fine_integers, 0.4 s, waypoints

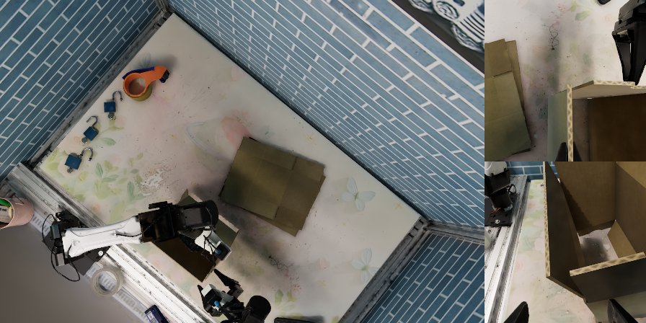R 186 -110 173, 9 91 -41, 100 -10 -1, 60. L 298 -43 233, 1 -58 -81, -100 0 -1, 2. Camera 445 -27 1355, 6 5 -100, 62 -79 0
18565,-10973,17316,-16003,-14443,-10284,5974,29802,-4296,23291,18702,-18680,6055,167

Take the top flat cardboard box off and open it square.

18566,-11026,17129,-15995,-14539,-10255,5966,29729,-4309,23352,18706,-18647,6035,0
